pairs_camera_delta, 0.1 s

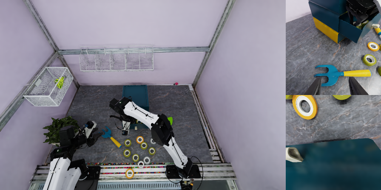R -83 180 863, 14 48 86, -98 -7 20, 41. L -282 234 786, 58 -18 79, 75 51 -43, 45. Camera 899, -1 -64 -77

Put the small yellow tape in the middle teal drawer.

R: position x=+1 y=+2 z=+1 rotation rx=+0.0 ry=+0.3 rz=-0.3 grip=-41 | L: grip=+1
